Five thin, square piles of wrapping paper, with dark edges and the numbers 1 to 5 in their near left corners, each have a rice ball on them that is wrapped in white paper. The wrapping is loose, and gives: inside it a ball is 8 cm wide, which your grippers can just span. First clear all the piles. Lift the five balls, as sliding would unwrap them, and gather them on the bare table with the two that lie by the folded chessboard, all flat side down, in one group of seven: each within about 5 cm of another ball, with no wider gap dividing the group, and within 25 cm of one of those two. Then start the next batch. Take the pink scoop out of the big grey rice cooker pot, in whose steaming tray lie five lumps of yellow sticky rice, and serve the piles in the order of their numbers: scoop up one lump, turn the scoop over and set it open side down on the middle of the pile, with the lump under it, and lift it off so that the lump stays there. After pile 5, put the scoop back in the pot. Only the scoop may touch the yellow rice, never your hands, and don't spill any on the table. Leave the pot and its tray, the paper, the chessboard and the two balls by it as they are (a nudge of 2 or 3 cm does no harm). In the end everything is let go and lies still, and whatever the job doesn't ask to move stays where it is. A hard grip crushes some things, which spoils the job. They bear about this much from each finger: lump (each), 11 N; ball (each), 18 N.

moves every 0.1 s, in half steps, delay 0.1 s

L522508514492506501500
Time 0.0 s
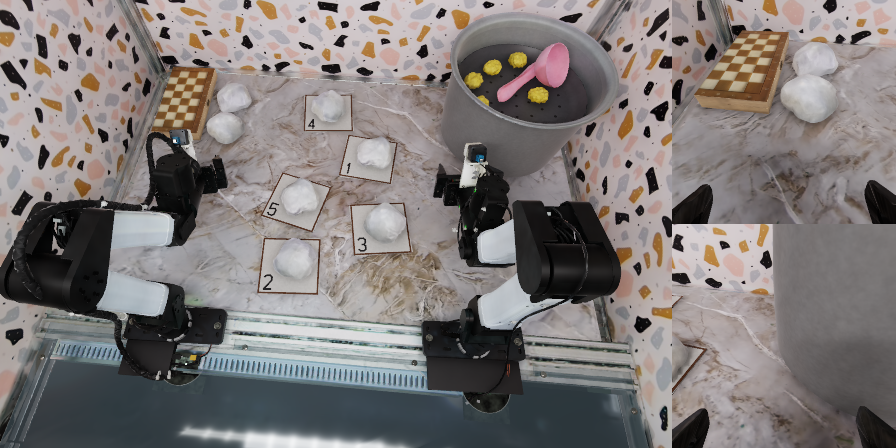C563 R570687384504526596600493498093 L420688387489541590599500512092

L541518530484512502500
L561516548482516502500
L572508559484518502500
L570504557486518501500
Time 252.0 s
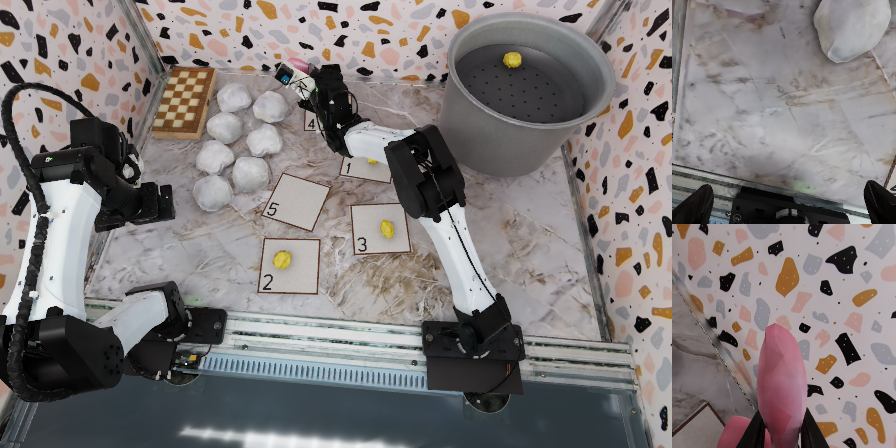C563 R481672444469510594557423527022 L408672342495597523598500520091

R466586477518506444490
R470590481516506442490
R474586485518504444490
R477576490517504450490
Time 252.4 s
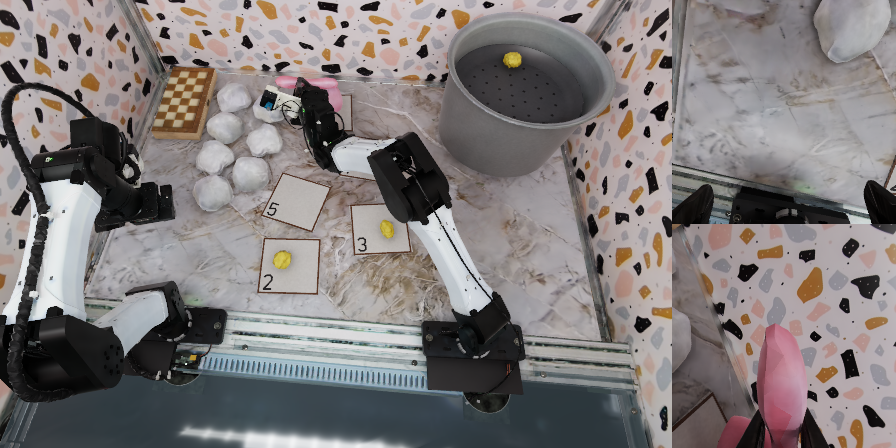C563 R475681440471507595536408518022 L408672342495597523598500520091

R477568494516502458490
R482558498511502473490
R486550497506500483490
R490534497503500492490
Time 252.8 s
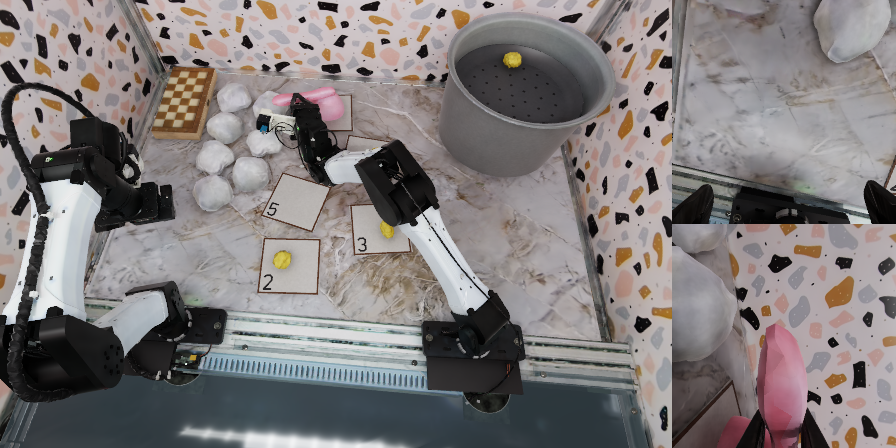C563 R473691439473507596517402512022 L408672342495597523598500520091

R492522499
R492514501
R492514499
R494508497494500499490
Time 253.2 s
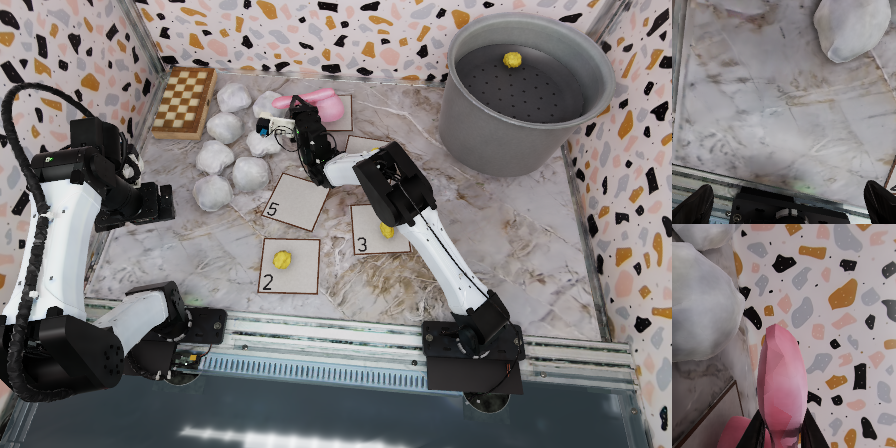C563 R472692439473506596516402511022 L408672342495597523598500520091

R493502495488500501490
R500472496483500510490
R504438500480500518490
R510388503487500526490
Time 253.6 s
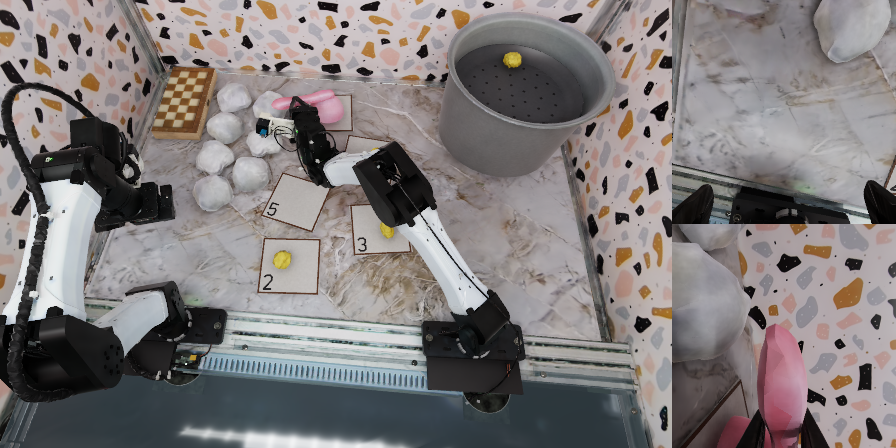C563 R472693439473510596516402514022 L408672342495597523598500520091

R517354506493500529490
R513380505498500522490
R510422503497498514490
R511468505497498506490
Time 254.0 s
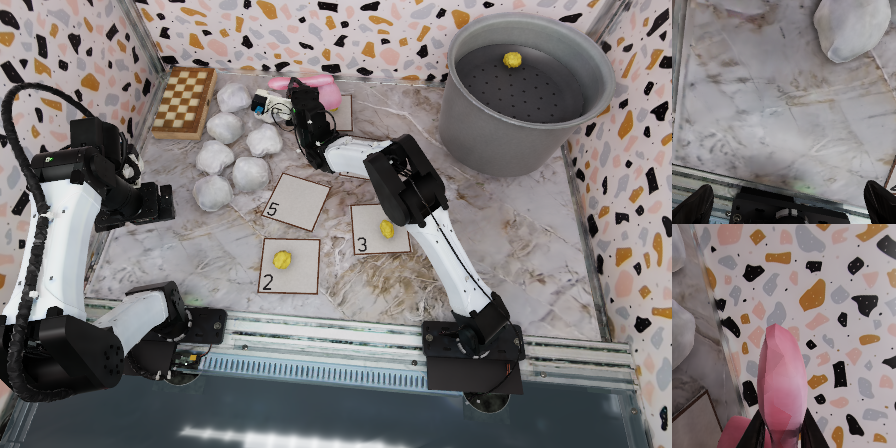C563 R472676439473508596527405516022 L408672342495597523598500520091

R509492505494498503490
R508490503
R508488503
R506486503
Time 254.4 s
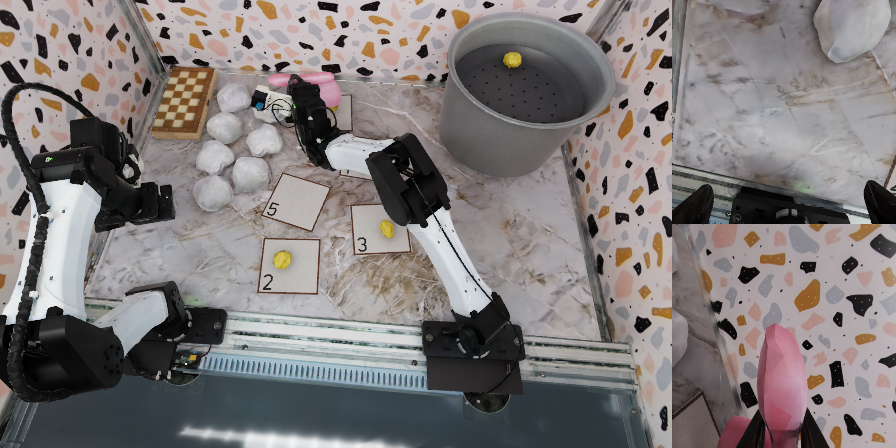C563 R473676440472509596528406517022 L408672342495597523598500520091

R504482502
R502478500
R500478498
R498482498
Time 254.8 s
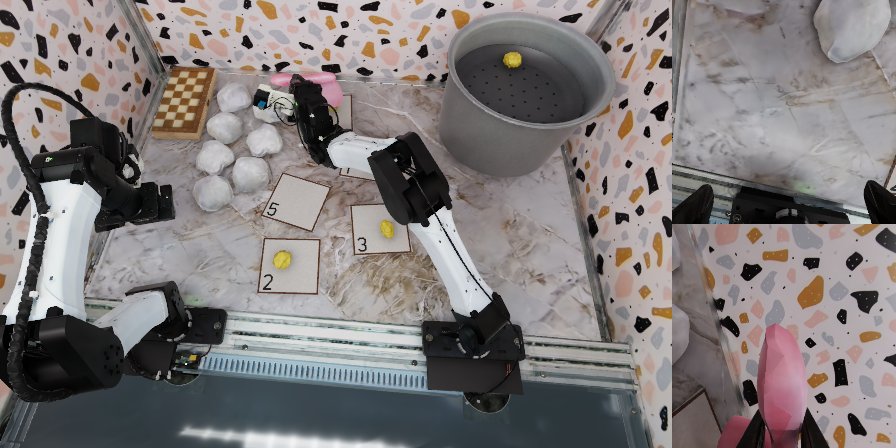C563 R474675440472510595529406519022 L408672342495597523598500520091

R500494498
hold
R498506500
R498506500
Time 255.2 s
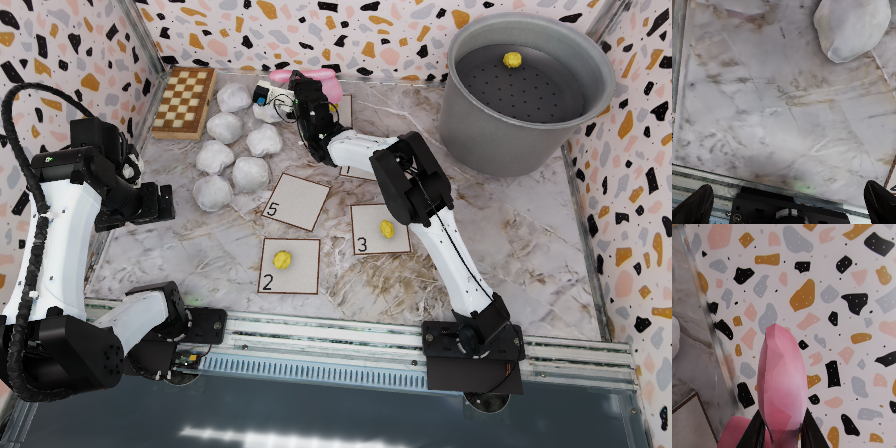C563 R474673440472509595529406518022 L408672342495597523598500520091

R500506500
R500506500
R498506500
R498506500
R500506500
R500504500
R511498505496498498490
R521490508494496499490
R546470517492496499490
R569448523490496501490
R593422529492498503490
R605406527492498505490
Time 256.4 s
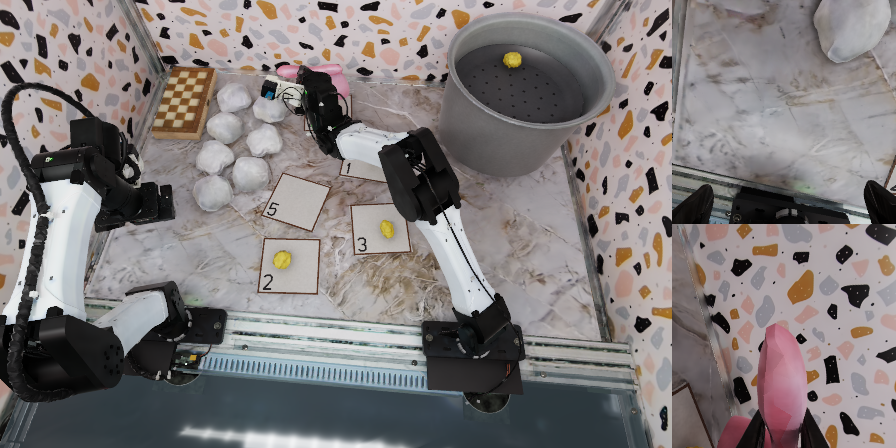C563 R480670443471512595529407521022 L408672342495597523598500520091

R607408523492498505490
R603420520488496505490
R600434514486494503490
R598438512484494504490
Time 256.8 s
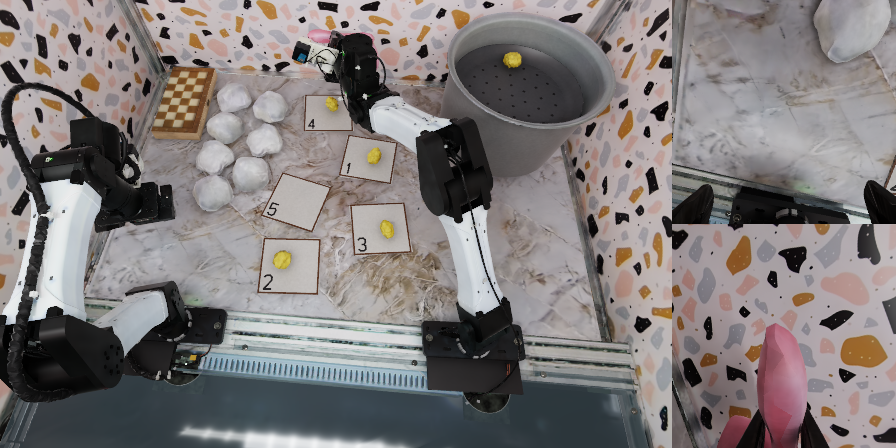C563 R499652449472510596533408519022 L408672342495597523598500520091

R600430512486494503490
R602416510490494505490
R603408503493494507490
R604408499493494509490
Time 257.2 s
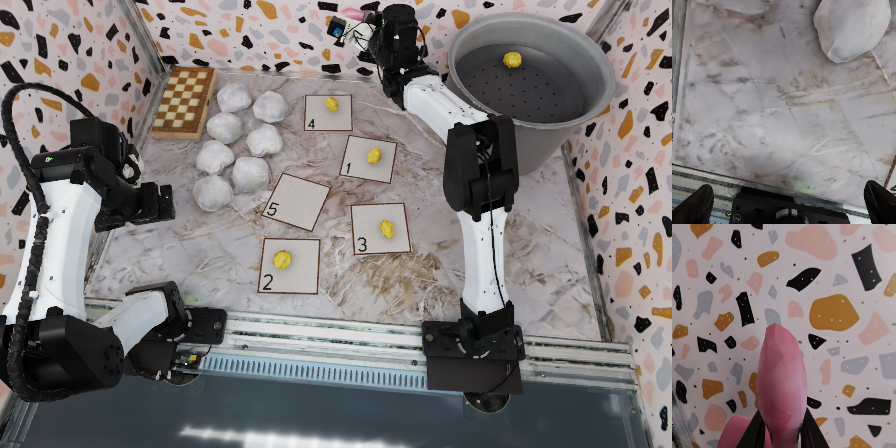C563 R518642453473514595535409524022 L408672342495597523598500520091

R592424495491494509490
R580440492491494509490
R569456491489494507490
R541474490488492505490
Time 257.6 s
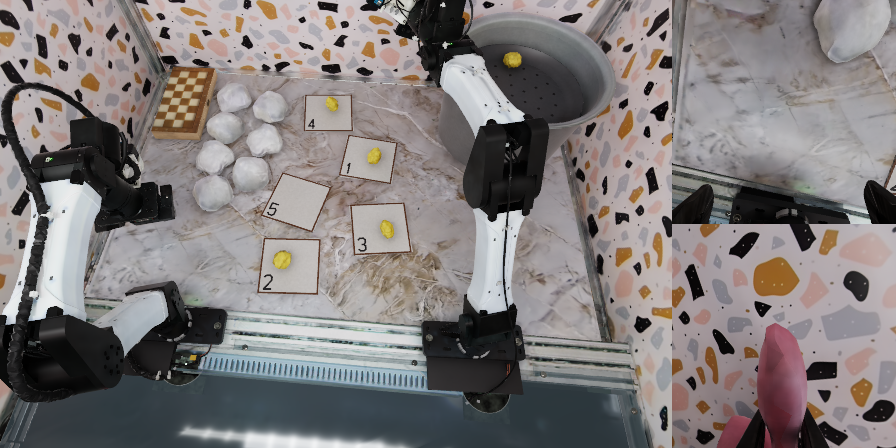C563 R535630455473513595539411523022 L408672342495597523598500520091

R545474487490494505490
R555474486491494507490
R571468487491496509490
R559464488495498507490
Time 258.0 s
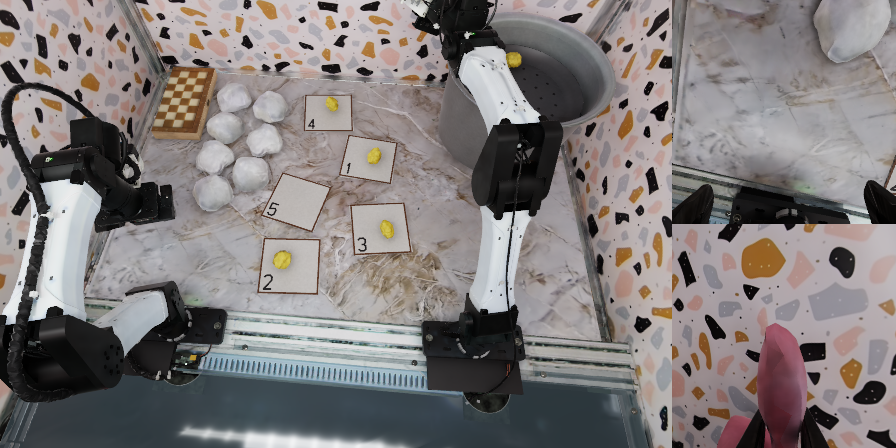C563 R544628455471516594541413528022 L408672342495597523598500520091

R563466485497500508490
R561480484493498509490
R571484483491496509490
R553482485493496507490
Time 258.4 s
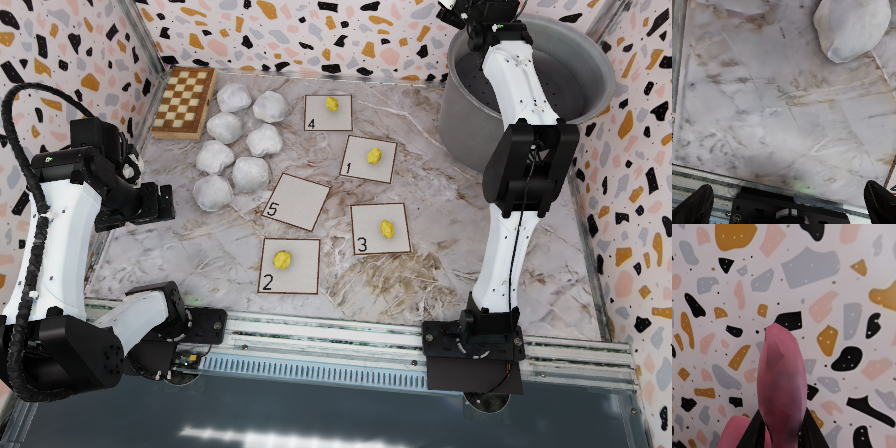C563 R556624454472517595544415528022 L408672342495597523598500520091

R563484485495498507490
R563494485493498509490
R573504484491498511490
R555502488493498509490
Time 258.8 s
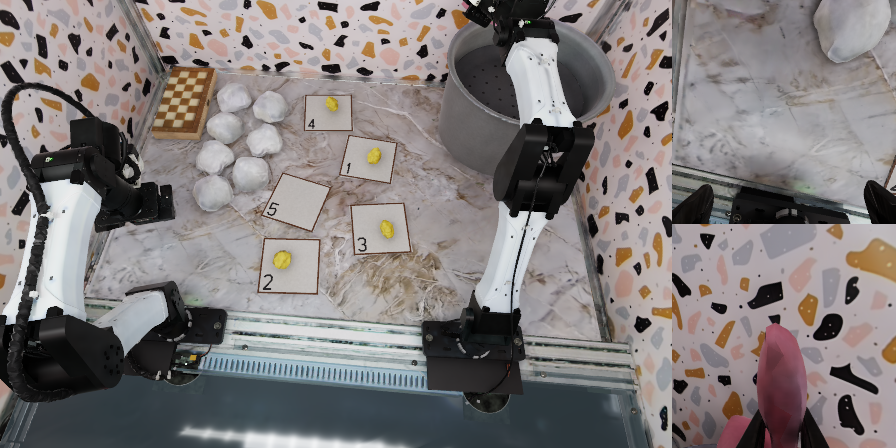C563 R567623453473517595547417528022 L408672342495597523598500520091

R561508490493500509490
R560516494493500509490
R558524496491498509490
R562534500491498509490
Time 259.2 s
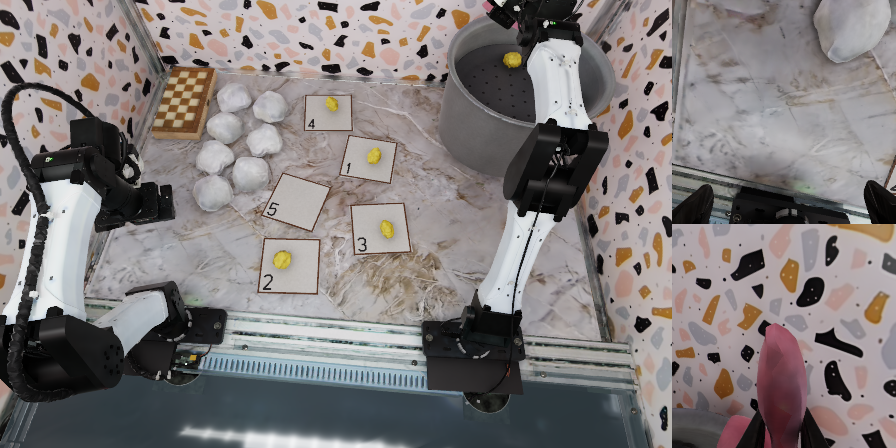C563 R579622452475517595551418528022 L408672342495597523598500520091

R561544504489500511490
R553558509487498511490
R531560513487498509490
R524558516489498507490
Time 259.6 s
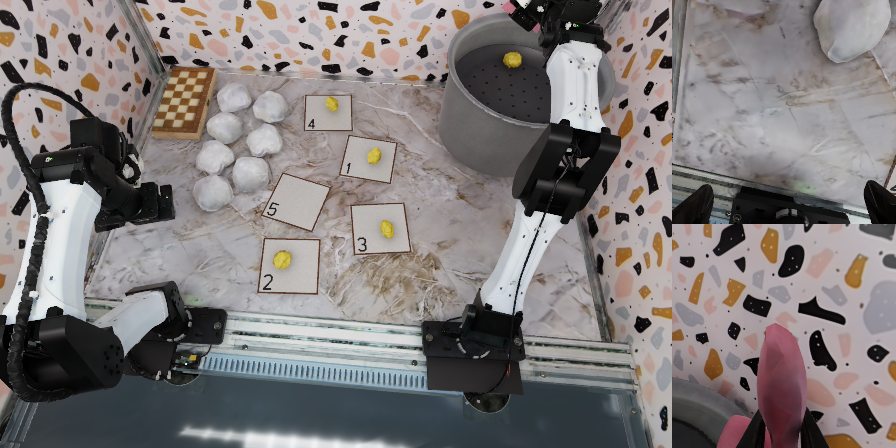C563 R589623450476517596554420527022 L408672342495597523598500520091

R520550514489498507490
R521546512491498507490
R525546511491500507490
R525546511490500505490
